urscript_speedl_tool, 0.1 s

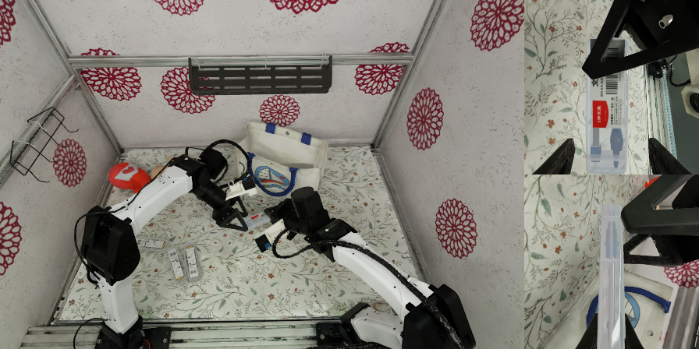R 17 700 420, -62 56 54, -41 -83 39, 17. L -61 706 405, 68 67 -28, 7 -44 -89, 67. Camera 892, -1 77 63, 100 1 0

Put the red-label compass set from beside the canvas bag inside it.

speedl(in_tool([-0.003, -0.002, -0.003, 0.00, 0.00, 0.00]), a=5) # right
rq_move(225) # right
speedl(in_tool([-0.006, -0.018, -0.062, 0.00, 0.00, 0.00]), a=5) # left
rq_move(67) # left
